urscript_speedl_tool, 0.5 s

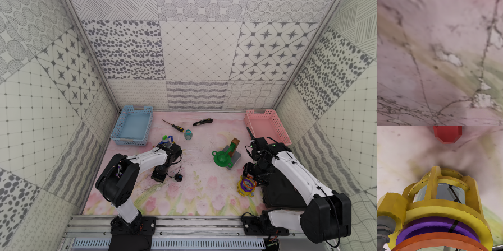R 308 770 283, -14 98 -13, 90 7 -42, 66. L -157 851 342, -32 95 3, -26 -5 -96, 51. Camera 886, 1 77 63, 100 -1 0

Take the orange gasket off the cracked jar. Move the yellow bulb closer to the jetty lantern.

speedl(in_tool([0.002, -0.001, 0.000, 0.00, 0.00, 0.00]), a=5) # right
rq_move(91) # right
speedl(in_tool([-0.001, 0.000, 0.000, 0.00, 0.00, 0.00]), a=5) # left
rq_move(132) # left
